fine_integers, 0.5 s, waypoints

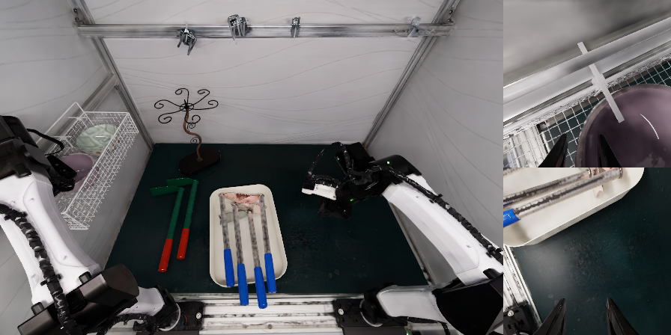R 250 -166 226, 12 34 -93, 94 -35 -1, 38. L 236 546 375, 33 55 -77, 88 -48 3, 29. Camera -58 61 794, 64 -1 -77, -2 -100 0
24964,-16563,22624,-23760,-16452,-4415,3772,23550,54587,37521,-23050,-13805,-8565,2908

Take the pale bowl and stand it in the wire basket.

24959,-16565,22617,-23761,-16452,-4412,3764,23436,51254,43704,-22159,-11923,-11527,2996
